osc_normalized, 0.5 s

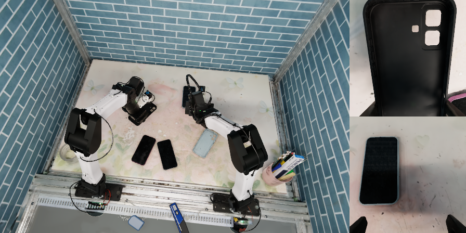R 449 -115 72, 69 -2 -72, 0 -100 2, 93. L 363 187 65, 11 -9 -99, -56 -83 2, 74. Camera -128 -24 988, 48 3 -88, 10 -100 2

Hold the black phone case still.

[0.000, 0.000, 0.000, 0.000, 0.000, 0.000, -1.00, 0.015, -0.056, -0.025, 0.009, -0.036, 0.735, -0.33]
